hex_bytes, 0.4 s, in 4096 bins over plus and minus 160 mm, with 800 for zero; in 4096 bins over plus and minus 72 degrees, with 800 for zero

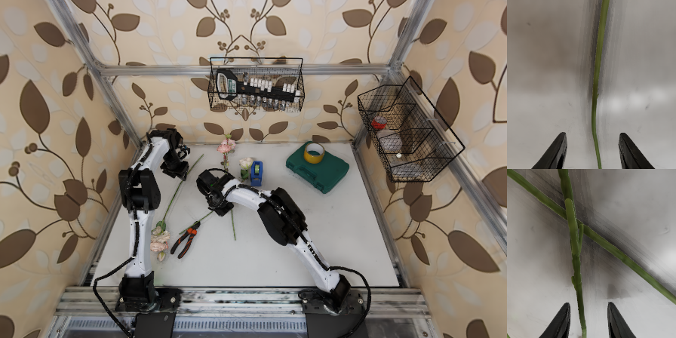R -163 871 485, -21 95 22, 67 31 -68, 32. L -350 846 629, -1 100 0, 95 1 -30, 46. Camera 899, -1 78 62, 100 2 0

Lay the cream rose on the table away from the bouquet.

7FF7F7804800800800A3A83389C5A17D69249FF917
